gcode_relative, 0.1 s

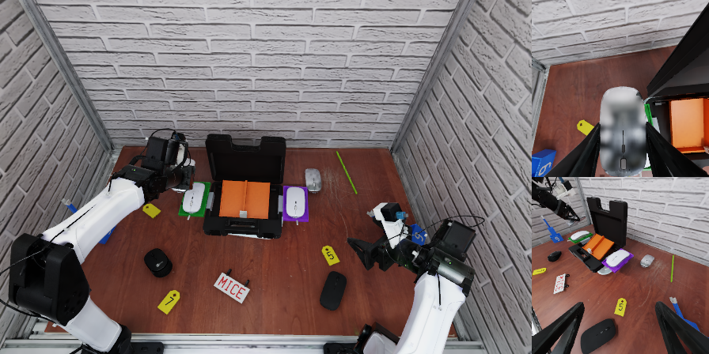R 236 -294 242, 72 56 -41, 61 -79 -1, 92. L 446 194 202, 70 -5 -71, -14 -99 -6, 56. Camera -119 -43 881, 63 -1 -77, 0 -100 2

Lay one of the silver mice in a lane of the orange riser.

T1 G91 G1 X0.0 Y0.0 Z0.0 A0.0 B0.0 C0.0 S92.0
T2 G91 G1 X-6.1 Y-12.8 Z-5.1 A-0.4 B-0.6 C0.2 S49.2
